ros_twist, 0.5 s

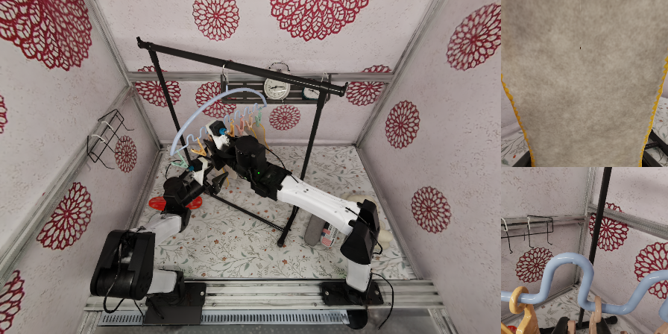R 359 175 418, 69 72 -1, 72 -68 13, 19. L 368 164 259, 71 -70 6, -70 -71 2, 64. Camera -121 49 865, 64 0 -77, -1 -100 0

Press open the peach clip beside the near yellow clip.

right_twist: {linear: {x: 0.000, y: 0.000, z: 0.001}, angular: {x: 0.00, y: -0.01, z: 0.01}}
right_gripper: {position: 0.005}
left_twist: {linear: {x: -0.001, y: 0.000, z: -0.002}, angular: {x: 0.00, y: 0.01, z: 0.00}}
left_gripper: {position: 0.060}
